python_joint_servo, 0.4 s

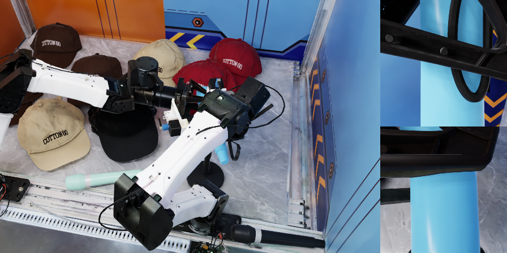R joints -31 42 54 -78 -32 -44, 161 -299 209, 56 28 -78, 37 -93 -7, 40. L joints -62 122 89 26 25 93, 220 -278 232, 4 -99 -12, 0 12 -99, 55. Camera -423 -351 881, 65 12 -75, 19 -98 0
right.servo_j([-0.537, 0.730, 0.943, -1.366, -0.561, -0.761])
right.gripper.move(0.040)
left.servo_j([-1.090, 2.130, 1.548, 0.461, 0.436, 1.623])
left.gripper.move(0.055)

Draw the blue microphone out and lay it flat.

right.servo_j([-0.543, 0.737, 0.920, -1.406, -0.531, -0.760])
right.gripper.move(0.018)
left.servo_j([-1.092, 2.132, 1.545, 0.454, 0.431, 1.609])
left.gripper.move(0.018)
